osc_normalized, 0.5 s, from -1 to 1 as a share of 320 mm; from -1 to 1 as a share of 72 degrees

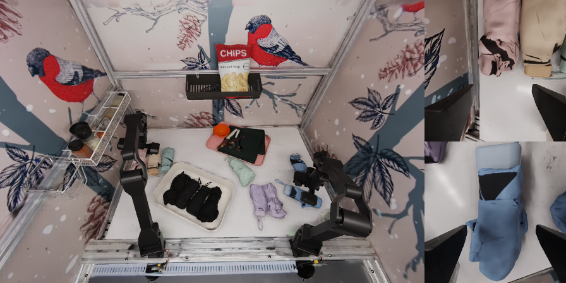R 229 -392 64, 0 0 -100, 89 -46 0, 76. L 398 443 155, -5 32 -95, 5 -94 -32, 62. Camera -131 62 875, 65 0 -76, -1 -100 -1

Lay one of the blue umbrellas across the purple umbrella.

[0.000, -0.001, -0.105, -0.001, -0.002, -0.006, -0.78, 0.000, 0.000, 0.000, 0.000, 0.000, 0.000, -0.48]
